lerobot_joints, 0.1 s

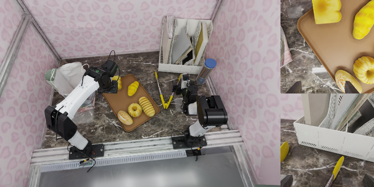R joints -5 88 13 62 -7 -4, 372 -315 105, 97 4 -24, 5 -100 5, 93. L joints -35 94 90 -73 -10 -26, 298 137 193, 27 1 -96, -12 -99 -4, 60. Camera -176 -10 979, 48 -3 -88, -9 -100 -2
{"right_j1.pos": -5.5, "right_j2.pos": 88.4, "right_j3.pos": 13.5, "right_j4.pos": 61.6, "right_j5.pos": -7.0, "right_j6.pos": -4.2, "right_grip.pos": 100, "left_j1.pos": -35.0, "left_j2.pos": 93.6, "left_j3.pos": 90.1, "left_j4.pos": -73.2, "left_j5.pos": -9.9, "left_j6.pos": -25.6, "left_grip.pos": 65}

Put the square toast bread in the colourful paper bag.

{"right_j1.pos": -5.5, "right_j2.pos": 88.4, "right_j3.pos": 13.5, "right_j4.pos": 61.6, "right_j5.pos": -7.0, "right_j6.pos": -4.2, "right_grip.pos": 100, "left_j1.pos": -34.0, "left_j2.pos": 97.0, "left_j3.pos": 91.7, "left_j4.pos": -69.6, "left_j5.pos": -10.5, "left_j6.pos": -26.3, "left_grip.pos": 85}
